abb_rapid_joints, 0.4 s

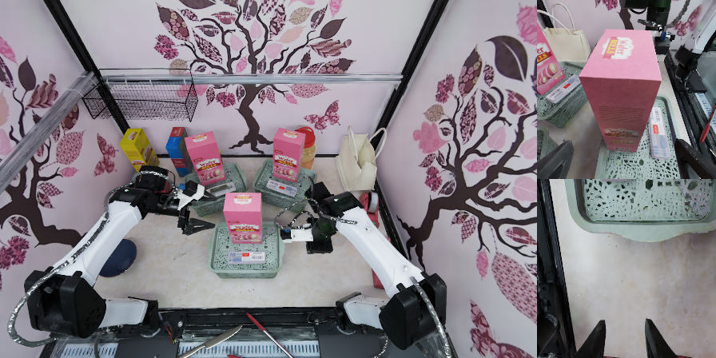R joints 22 74 66 -78 -10 -68, 187 -195 170, 0 20 -98, 100 0 0, 35. L joints -10 79 67 -51 67 60, 256 108 273, 5 -93 -36, -100 -5 -1, 91. Camera -128 -59 891, 64 -1 -77, -1 -100 0
T_ROB_R: MoveAbsJ [21.9,73.6,65.6,-77.8,-10.4,-67.7], vmax, fine, tool0;
T_ROB_R: g_MoveTo 35.3;
T_ROB_L: MoveAbsJ [-10.2,78.6,67.0,-51.1,66.6,60.4], vmax, fine, tool0;
T_ROB_L: g_MoveTo 91.1;

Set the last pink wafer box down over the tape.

T_ROB_R: g_MoveTo 35.7;
T_ROB_L: MoveAbsJ [-7.3,70.5,60.5,-47.2,67.0,53.9], vmax, fine, tool0;
T_ROB_L: g_MoveTo 91.6;
